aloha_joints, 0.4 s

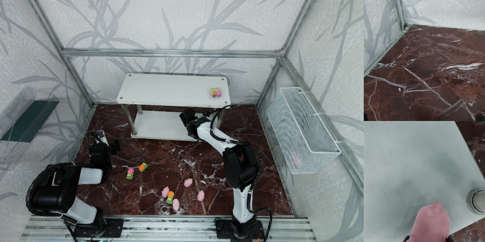R joints 29 113 90 -49 30 51, 426 -162 109, 47 -30 -83, -46 -89 6, 25. L joints -1 91 21 51 -22 -3, 385 355 98, 89 34 -30, 34 -94 -6, 91. Camera -110 -52 894, 62 0 -78, 1 -100 0
[-0.011, 1.581, 0.371, 0.885, -0.381, -0.055, 1.00, 0.513, 1.973, 1.579, -0.854, 0.516, 0.884, 0.27]

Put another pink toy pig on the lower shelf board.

[-0.011, 1.581, 0.371, 0.885, -0.381, -0.055, 1.00, 0.474, 2.038, 1.601, -0.767, 0.474, 0.859, 0.22]
